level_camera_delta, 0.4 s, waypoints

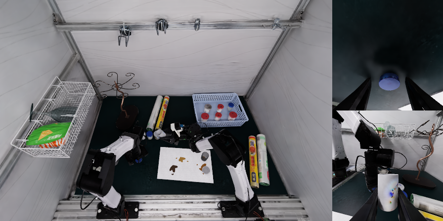R -30 761 425, -99 -11 -7, -7 -6 100, 33. L -174 892 338, 0 100 0, 83 0 56, 72. Camera 905, -1 78 62, 100 1 0

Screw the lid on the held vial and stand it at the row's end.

R500501500500500499488 L500500501500500499463
